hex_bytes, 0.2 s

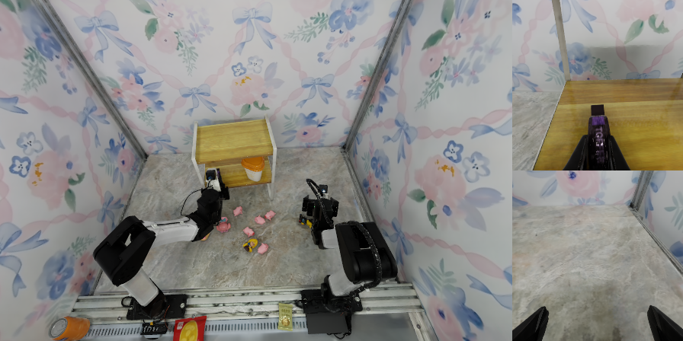R 250 818 482, 21 41 89, 98 -7 -19, 92. L -183 703 519, -4 12 99, 100 0 4, 21. Camera 892, -3 78 62, 100 3 0

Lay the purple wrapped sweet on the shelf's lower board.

8008008008008008000007FE7FB7FE800800800CFE
